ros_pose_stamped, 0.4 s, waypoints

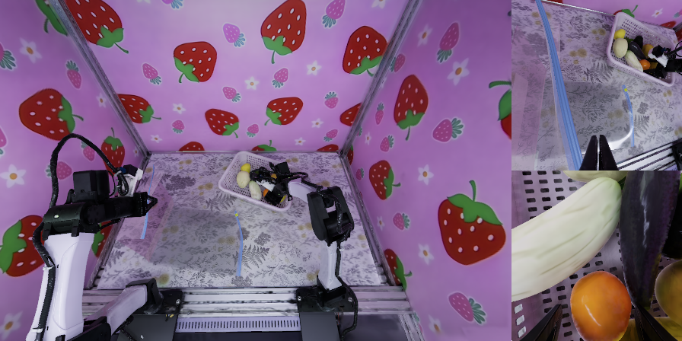R 438 -138 41, 37 31 -88, 83 -54 15, 69. L 239 264 319, 59 -36 -72, -14 -93 34, 3. Camera -110 -59 900, 63 -1 -78, -1 -100 0
right_pose: {position: {x: 0.4380, y: -0.1383, z: 0.0413}, orientation: {x: -0.842, y: -0.478, z: -0.245, w: 0.048}}
right_gripper: {position: 0.0694}
left_pose: {position: {x: 0.2388, y: 0.2643, z: 0.3192}, orientation: {x: 0.928, y: -0.011, z: 0.322, w: 0.189}}
left_gripper: {position: 0.0029}

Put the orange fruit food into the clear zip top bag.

right_pose: {position: {x: 0.4448, y: -0.1330, z: 0.0332}, orientation: {x: -0.847, y: -0.470, z: -0.244, w: 0.045}}
right_gripper: {position: 0.0663}
left_pose: {position: {x: 0.2389, y: 0.2644, z: 0.3191}, orientation: {x: 0.928, y: -0.011, z: 0.322, w: 0.188}}
left_gripper: {position: 0.0000}
